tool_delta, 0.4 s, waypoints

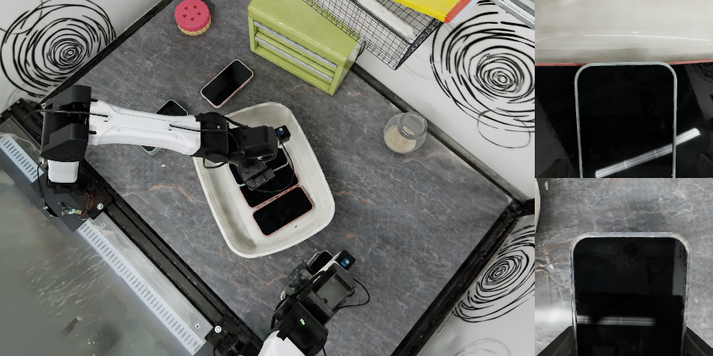R 111 829 -40, 24 94 25, 73 0 -68, 76. L -25 859 257, 32 94 10, 45 -5 -89, 93. Camera 902, 0 97 24, 100 0 0

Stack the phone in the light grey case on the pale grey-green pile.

R489499516500498500486 L495499514499499501501
